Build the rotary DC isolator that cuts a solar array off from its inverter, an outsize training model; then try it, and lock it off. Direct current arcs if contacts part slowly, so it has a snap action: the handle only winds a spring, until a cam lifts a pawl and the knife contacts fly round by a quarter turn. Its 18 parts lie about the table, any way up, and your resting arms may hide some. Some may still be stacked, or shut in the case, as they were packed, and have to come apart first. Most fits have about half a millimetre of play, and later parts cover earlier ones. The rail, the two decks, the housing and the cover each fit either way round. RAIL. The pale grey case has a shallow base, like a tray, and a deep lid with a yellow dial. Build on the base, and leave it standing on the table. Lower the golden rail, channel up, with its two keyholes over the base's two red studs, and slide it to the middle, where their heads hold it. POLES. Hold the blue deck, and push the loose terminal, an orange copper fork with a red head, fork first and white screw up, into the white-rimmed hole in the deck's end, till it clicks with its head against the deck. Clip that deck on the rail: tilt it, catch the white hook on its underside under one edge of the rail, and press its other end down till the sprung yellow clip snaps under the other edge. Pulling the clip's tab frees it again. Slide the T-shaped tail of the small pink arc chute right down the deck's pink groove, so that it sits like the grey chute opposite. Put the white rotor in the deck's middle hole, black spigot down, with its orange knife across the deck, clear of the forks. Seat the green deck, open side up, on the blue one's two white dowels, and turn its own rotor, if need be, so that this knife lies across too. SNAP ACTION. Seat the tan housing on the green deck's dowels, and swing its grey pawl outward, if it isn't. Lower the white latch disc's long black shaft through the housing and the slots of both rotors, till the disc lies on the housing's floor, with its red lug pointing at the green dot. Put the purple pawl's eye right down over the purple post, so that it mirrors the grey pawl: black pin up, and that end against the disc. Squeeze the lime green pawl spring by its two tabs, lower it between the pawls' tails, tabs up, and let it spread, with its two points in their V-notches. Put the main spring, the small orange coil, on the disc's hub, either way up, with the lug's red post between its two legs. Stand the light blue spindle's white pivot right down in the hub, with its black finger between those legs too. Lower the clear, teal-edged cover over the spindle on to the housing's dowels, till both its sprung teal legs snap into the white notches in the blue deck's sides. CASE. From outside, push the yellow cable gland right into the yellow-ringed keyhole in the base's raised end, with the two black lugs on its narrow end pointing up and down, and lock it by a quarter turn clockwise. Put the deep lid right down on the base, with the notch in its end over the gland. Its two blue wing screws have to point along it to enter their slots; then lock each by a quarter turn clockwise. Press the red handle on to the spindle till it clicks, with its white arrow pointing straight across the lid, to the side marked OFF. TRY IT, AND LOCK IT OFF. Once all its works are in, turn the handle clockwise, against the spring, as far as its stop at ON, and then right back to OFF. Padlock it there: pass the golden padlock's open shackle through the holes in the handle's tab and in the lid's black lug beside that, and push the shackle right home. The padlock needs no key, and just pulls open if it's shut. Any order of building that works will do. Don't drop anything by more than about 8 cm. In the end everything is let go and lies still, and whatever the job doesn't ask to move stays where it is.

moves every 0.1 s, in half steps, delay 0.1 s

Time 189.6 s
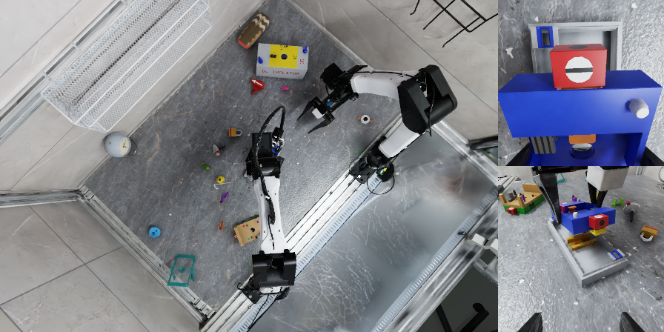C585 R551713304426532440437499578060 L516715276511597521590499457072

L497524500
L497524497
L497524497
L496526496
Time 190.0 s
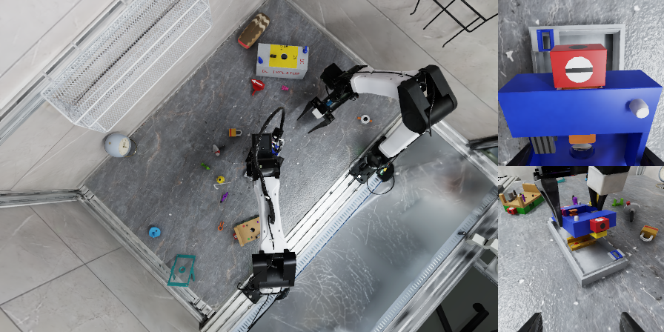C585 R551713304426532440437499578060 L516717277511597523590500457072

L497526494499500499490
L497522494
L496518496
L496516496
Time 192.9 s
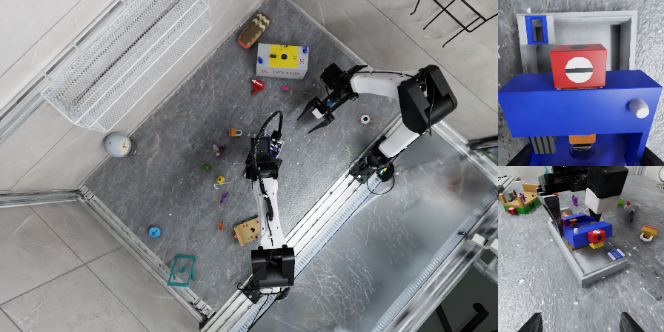C585 R551713304426532440437499578060 L516723276511597523590500457072

L499520501
L499512501
L499508501
L499508501
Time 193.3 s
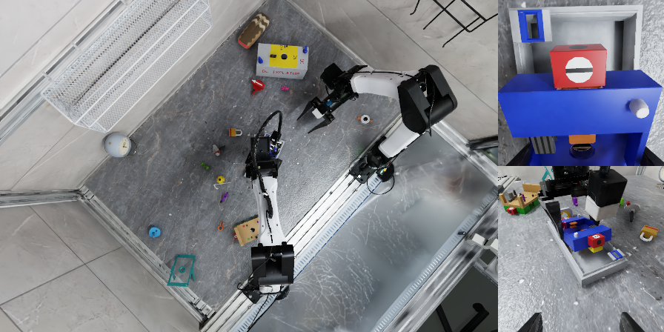C585 R551713304426532440437499578060 L516725275511597522590499457072

L499508501
L499508501
L499508501
L497508500
L497506500
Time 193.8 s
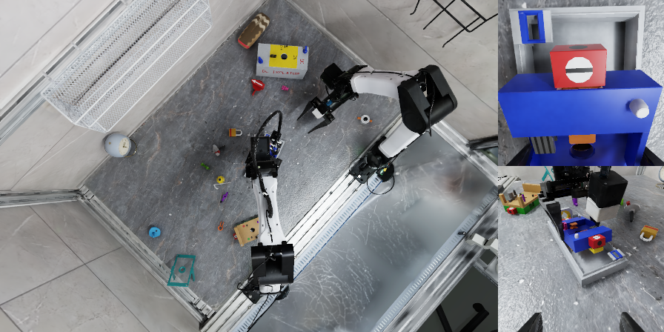C585 R551713304426532440437499578060 L516725276511597522590500457072

L496506498
L496504498
L496506498
L499506499
L497504500
L497504500
L499504499
L499504499
L499504499
L499504499
hold
L501504501
L506506506497502500490
L507506507496502501490
L508506509494502503490
L507508507493500504490
L506510506489500505490
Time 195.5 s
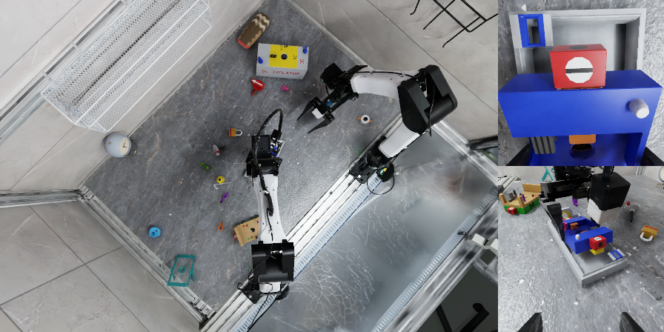C585 R551713304426532440437499578060 L516725276510597521590500457072

L506512503486500505490
L504514502483500505490
L503516497481500507490
L500514494481500507490
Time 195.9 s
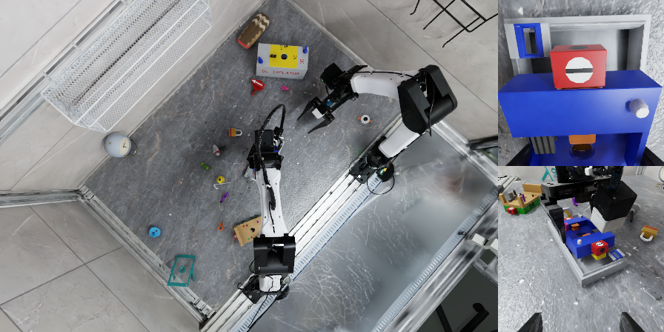C585 R551713304426532440437499578060 L516725278507599515590500457072

L500516494481500507490
L502516493481500507490
L502518496481500507490
L503518500484500507490
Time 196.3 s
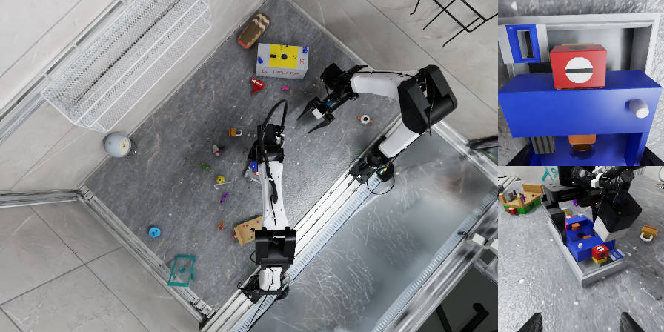C585 R551713304426532440437499578060 L516725278503600507590500457072

L501518499489500505490
L501518499493500504490
L501518499
L501518499
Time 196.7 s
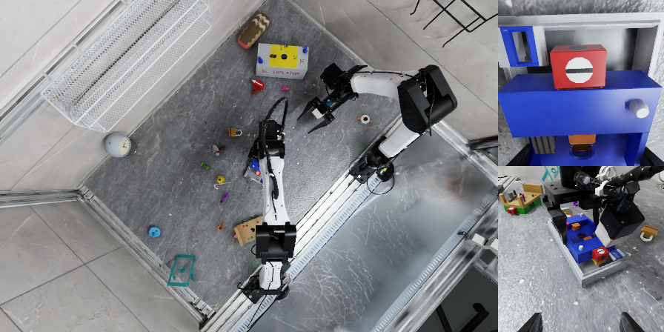C585 R551713304426532440437499578060 L517726278502600503590500457072

L501518499
L501518499
L501518499
L501518499
L501518499
L501518499
L501518499
L501518499
L501518499
L501518499496500501514
L501518499496500501509
L501518499496500501508
